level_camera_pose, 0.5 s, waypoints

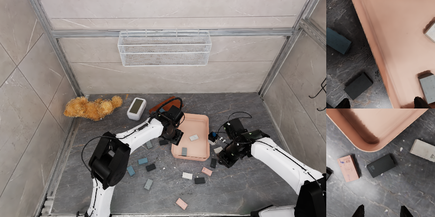R 262 790 378, -15 97 17, 74 0 67, 37. L 35 804 502, 17 93 33, 89 0 -46, 65. Camera 885, 0 76 65, 100 1 0
R565697344485597517574500567037 L509701376517593533589500454065

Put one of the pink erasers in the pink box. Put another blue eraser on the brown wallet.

R555699339487599508556500583037 L501693391550576541564499423064
